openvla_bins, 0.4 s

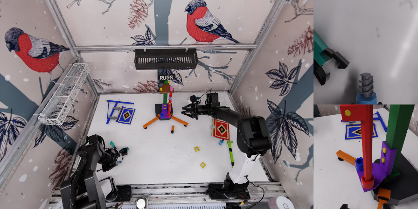R 171 39 895, -91 4 41, 26 -72 65, 30. L -238 338 816, 29 54 79, 36 71 -61, 16. Camera 876, -1 -65 -76

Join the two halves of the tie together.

157 146 123 115 158 111 86 127 126 126 128 128 128 0
